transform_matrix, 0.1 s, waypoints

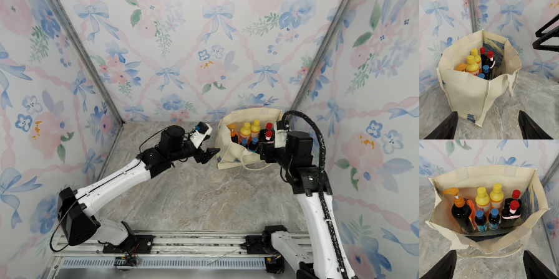R 289 -282 349, 85 7 -52, 8 -100 0, 74. L 307 -52 331, 49 -82 -30, -86 -52 0, 75. Camera -126 -41 889, 63 0 -78, 0 -100 1
right matrix: 0.514 0.080 0.854 0.289 0.041 -0.997 0.069 -0.282 0.857 0.000 -0.515 0.349; gripper: 0.074
left matrix: 0.157 -0.856 0.492 0.307 -0.258 -0.516 -0.817 -0.052 0.953 0.002 -0.302 0.331; gripper: 0.075

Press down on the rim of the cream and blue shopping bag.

done
